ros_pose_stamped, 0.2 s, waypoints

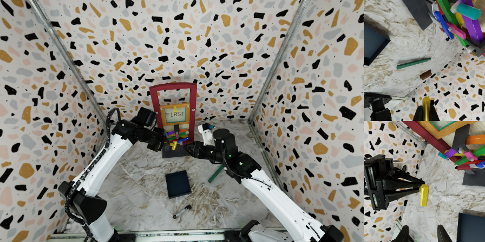R 303 -50 325, 50 77 -40, 32 -59 -74, 31. L 354 44 285, 24 -57 -79, 80 -35 49, 6. Camera -43 -27 865, 68 0 -73, -2 -100 -2
right_pose: {position: {x: 0.3033, y: -0.0498, z: 0.3247}, orientation: {x: -0.837, y: -0.022, z: -0.308, w: 0.452}}
right_gripper: {position: 0.0310}
left_pose: {position: {x: 0.3543, y: 0.0445, z: 0.2853}, orientation: {x: 0.819, y: 0.472, z: -0.041, w: 0.323}}
left_gripper: {position: 0.0060}

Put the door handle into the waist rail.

right_pose: {position: {x: 0.3104, y: -0.0370, z: 0.3447}, orientation: {x: -0.806, y: -0.026, z: -0.338, w: 0.485}}
right_gripper: {position: 0.0309}
left_pose: {position: {x: 0.3559, y: 0.0464, z: 0.3226}, orientation: {x: 0.801, y: 0.466, z: -0.031, w: 0.375}}
left_gripper: {position: 0.0000}
